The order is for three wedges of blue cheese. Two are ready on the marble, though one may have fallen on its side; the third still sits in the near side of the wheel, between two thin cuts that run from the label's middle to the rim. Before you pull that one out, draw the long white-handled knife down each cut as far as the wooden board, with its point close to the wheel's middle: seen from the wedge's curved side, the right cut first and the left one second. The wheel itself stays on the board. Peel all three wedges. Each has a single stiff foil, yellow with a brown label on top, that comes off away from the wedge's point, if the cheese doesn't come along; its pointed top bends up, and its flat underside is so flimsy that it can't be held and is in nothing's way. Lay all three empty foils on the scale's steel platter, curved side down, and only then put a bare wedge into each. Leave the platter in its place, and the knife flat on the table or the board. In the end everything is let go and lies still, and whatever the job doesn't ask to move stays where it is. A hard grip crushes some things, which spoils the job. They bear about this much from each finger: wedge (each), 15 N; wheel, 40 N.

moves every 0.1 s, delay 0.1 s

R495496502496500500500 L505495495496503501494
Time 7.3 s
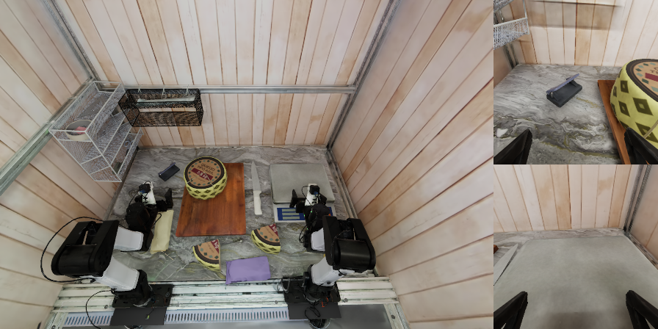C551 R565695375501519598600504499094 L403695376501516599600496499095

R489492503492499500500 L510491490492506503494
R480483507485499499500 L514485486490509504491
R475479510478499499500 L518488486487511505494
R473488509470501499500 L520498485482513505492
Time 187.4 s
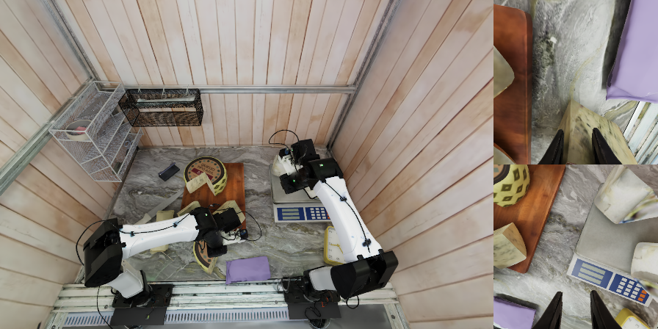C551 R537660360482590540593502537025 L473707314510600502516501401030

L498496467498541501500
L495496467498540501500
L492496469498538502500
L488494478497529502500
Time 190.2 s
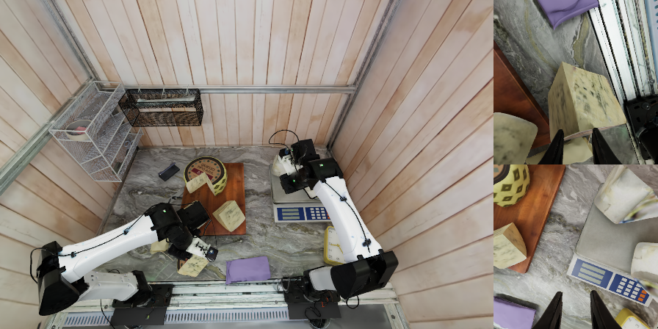C551 R537660360482590540593502537025 L449691308510599495462499407030

L468500499495495486500
L467502498494495483507
L471502497494497480507
L474501497495498479509
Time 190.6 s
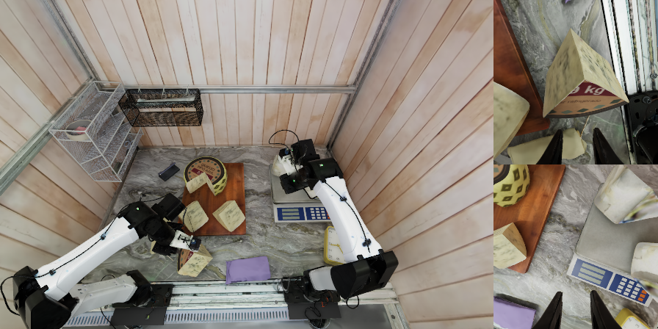C551 R537660360482590540593502537025 L437692311522597495477500403034

L475501496495499478505
L483499494496502480505
L489498493497505482500
L500496491499508486500
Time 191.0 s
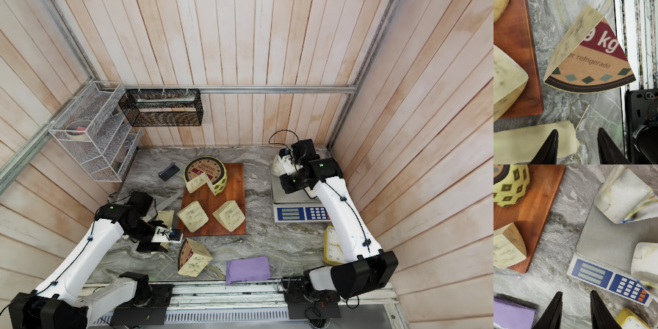C551 R537660360482590540593502537025 L426694313539592495490499400042

L506497490499508490500
L508496490499508493500
L508497490499506495500
L507497491498504496500
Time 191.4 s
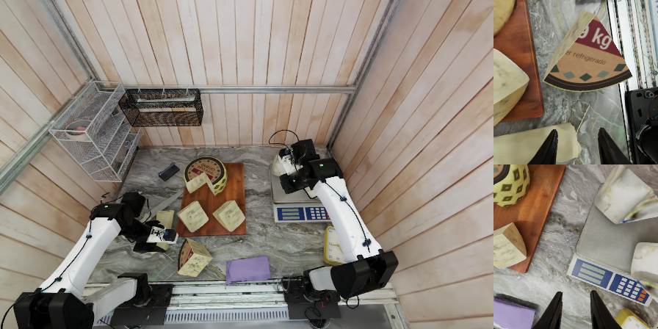C551 R537660360482590540593502537025 L425693313545589494486500401043

L506497492498504496500
L505498493498503497500
L504498495499502498500
L502499497
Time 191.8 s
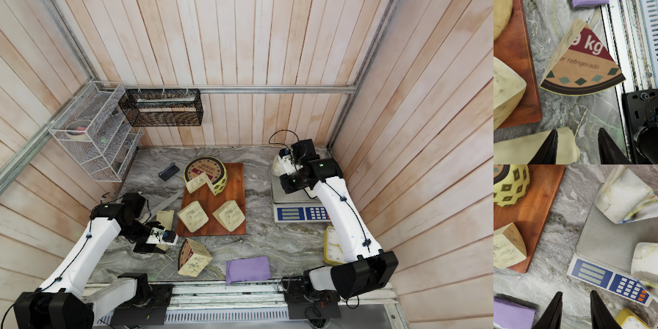C551 R537660360482590540593502537025 L426693312548588492484499401043

L501500498
hold
hold
hold
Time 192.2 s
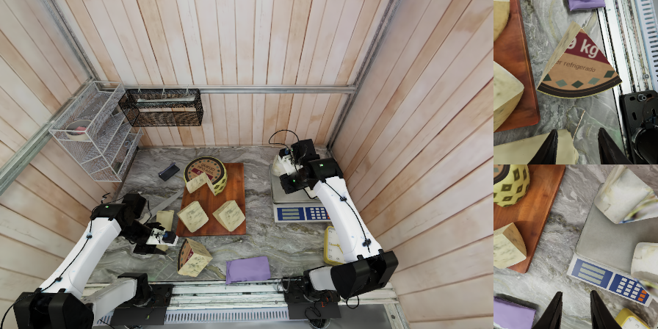C551 R537660360482590540593502537025 L427693311548587491483499401043

hold
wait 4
L505497499500499503500
L511494498501499505500
L521488496502497510493
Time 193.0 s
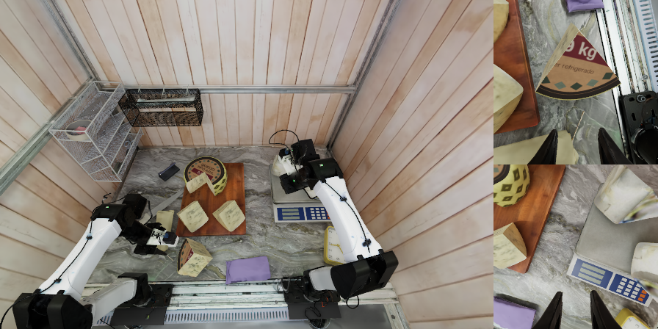C551 R537660360482590540593502537025 L428692310548587490481499402043

L526483499503493514493
L530479503504490517490
L530479507505486518494
L529485510505484518494
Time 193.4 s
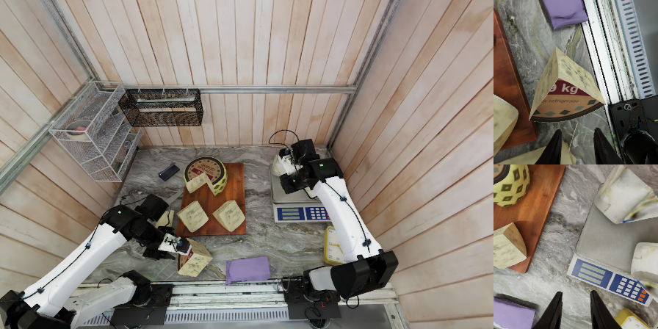C551 R537660360482590540593502537025 L439687304537592487474497404033

L529490512506483517500
L528498514506484515500
L530502515507486513500
L530503515508488510500
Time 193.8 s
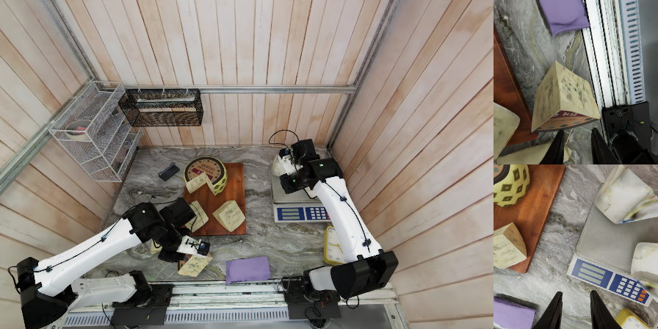C551 R537660360482590540593502537025 L448685302520597488479492403029

L532504515509491509500
L521509516508492505500
L511513516508493503500
L501516516507494500500
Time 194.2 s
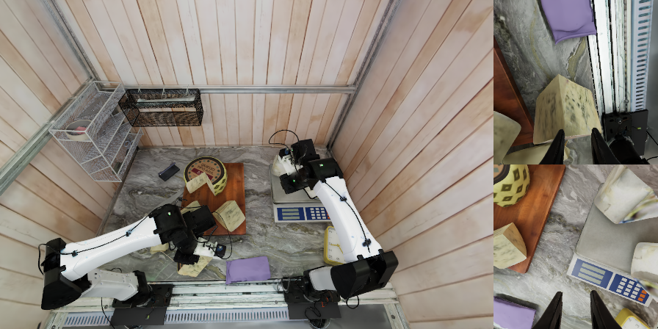C551 R537660360482590540593502537025 L456688302510599491484493402029

L497520515506495500500
L494516515506496499500
L493510516507497498500
L491506516507498498500
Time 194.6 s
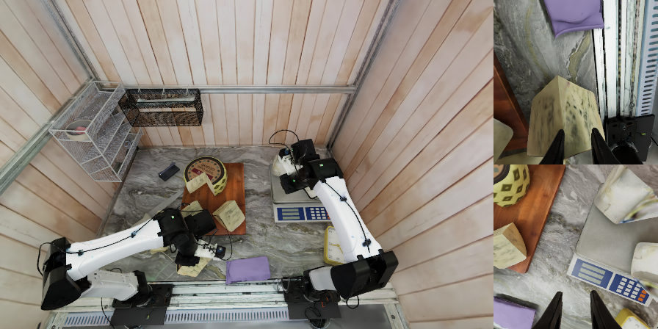C551 R537660360482590540593502537025 L454694302509599491487493401029

L489505515506499498500
L488503514506500499500
L487500514506500499500
L487499513506501499500
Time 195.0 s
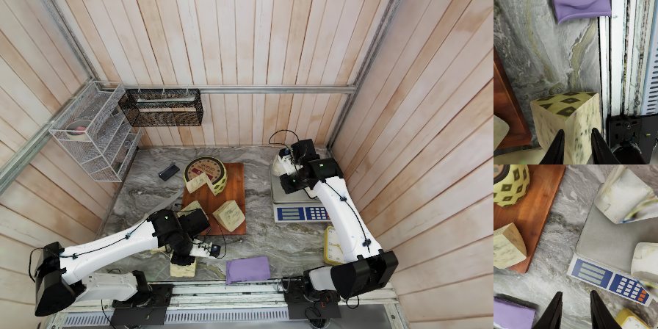C551 R537660360482590540593502537025 L449696303510599492489494401029

L485499513505500499500
L483500511505501500500
L483500510504501501500
L483501509504501501500
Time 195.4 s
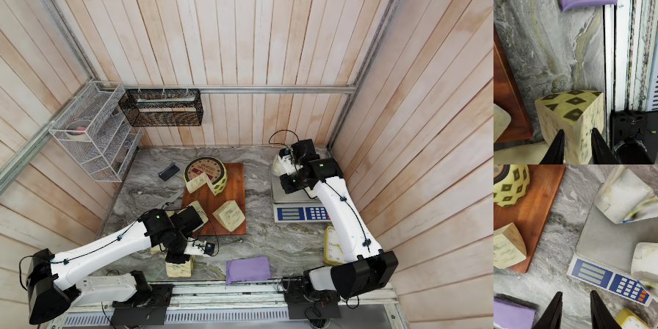C551 R537660360482590540593502537025 L445696305511599494489496401029

L482502509504501501500
L482502508503501501500
L483500508503501501500
L488493508503501501500
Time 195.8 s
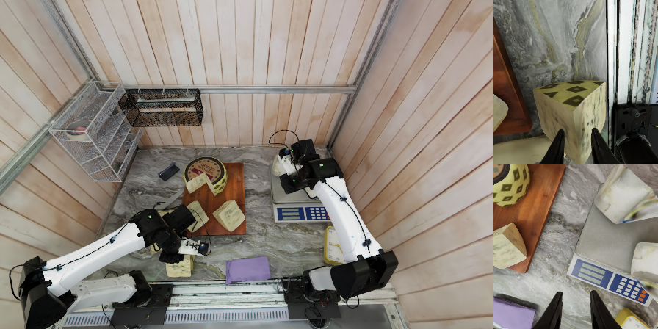C551 R537660360482590540593502537025 L440697306512599495489496401029

L492487506503502501500
L495481506503502501500
L498474508504501500500
L494479509504500496500
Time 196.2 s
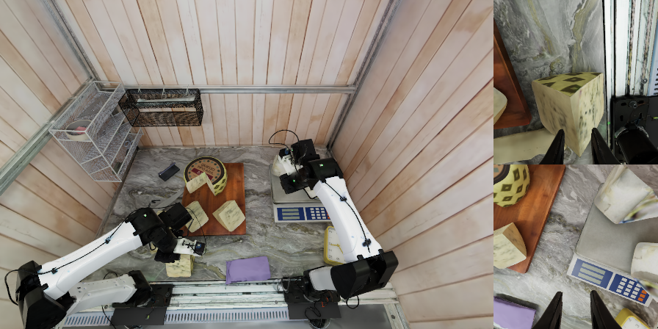C551 R537660360482590540593502537025 L438694305511599494488495401029

L489488509503499493500
L480497508501500487507
L478501506500502483507
L484503504500504485500
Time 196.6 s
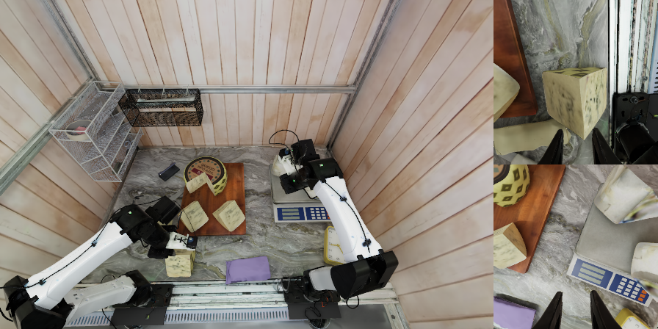C551 R537660360482590540593502537025 L433690308519598496493498400033

L490501503501508485506
L494500503501509486506
L492500504501507487500
L494500502501507488500
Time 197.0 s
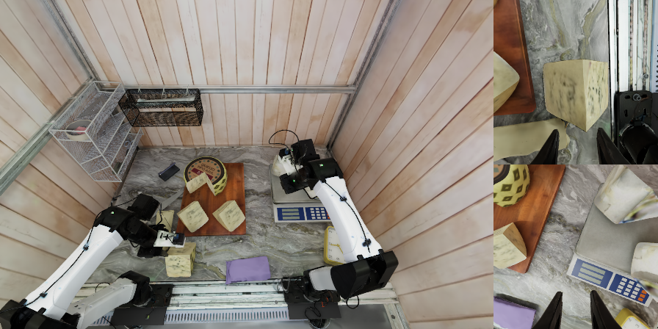C551 R537660360482590540593502537025 L428692309533594495493497400040

L496500501501506490500
L496500501501506491500
L495500501501505491500
L494501501500504491500
